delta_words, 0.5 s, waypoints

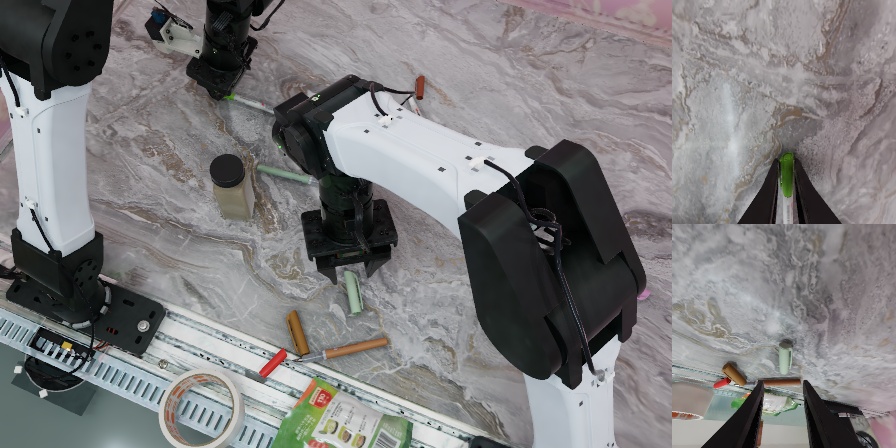R 19 650 249, 5 96 -26, 98 -1 18, 39. L -183 688 567, -26 96 9, 39 2 92, 14. Camera 703, 0 90 44, 100 0 0

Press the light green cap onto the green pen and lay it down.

R right 4 down 42 near 2 cw 1 open 1 L right 0 tipaway 0 open 13
